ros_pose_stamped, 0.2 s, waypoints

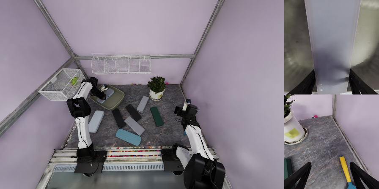R 310 -413 143, 77 -26 -59, -32 -95 0, 89. L 501 350 77, 11 -11 -99, -52 -85 3, 68. Camera -54 -63 794, 63 -1 -77, -2 -100 0
right_pose: {position: {x: 0.3095, y: -0.4134, z: 0.1430}, orientation: {x: 0.880, y: -0.142, z: 0.448, w: 0.074}}
right_gripper: {position: 0.0894}
left_pose: {position: {x: 0.5015, y: 0.3504, z: 0.0766}, orientation: {x: 0.959, y: -0.271, z: 0.069, w: 0.037}}
left_gripper: {position: 0.0677}

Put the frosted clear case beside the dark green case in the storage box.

right_pose: {position: {x: 0.3094, y: -0.4133, z: 0.1431}, orientation: {x: 0.879, y: -0.142, z: 0.448, w: 0.074}}
left_pose: {position: {x: 0.5097, y: 0.3474, z: 0.0415}, orientation: {x: 0.958, y: -0.273, z: 0.064, w: 0.055}}
left_gripper: {position: 0.0270}
